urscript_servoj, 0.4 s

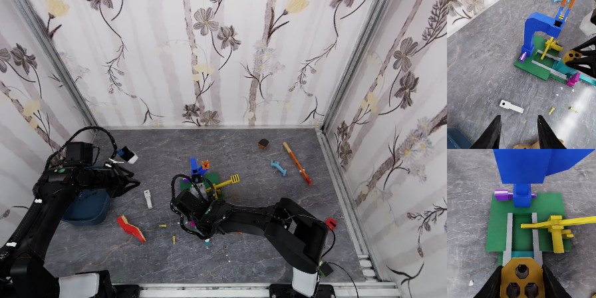R joints 60 103 63 -14 31 37, 293 23 93, 69 16 -70, 21 -98 -1, 39. L joints 5 73 62 -49 36 43, 311 237 215, 45 -54 -71, -76 -65 1, 37. Camera -128 -65 903, 64 0 -77, 0 -100 0
servoj([1.0476, 1.7982, 1.0923, -0.2374, 0.5455, 0.6431]) # right
rq_move(145) # right
servoj([0.0921, 1.2765, 1.0906, -0.8512, 0.6302, 0.7569]) # left
rq_move(151) # left

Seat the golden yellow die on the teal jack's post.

servoj([1.0493, 1.7978, 1.0981, -0.2400, 0.5443, 0.6352]) # right
rq_move(102) # right
rq_move(148) # left
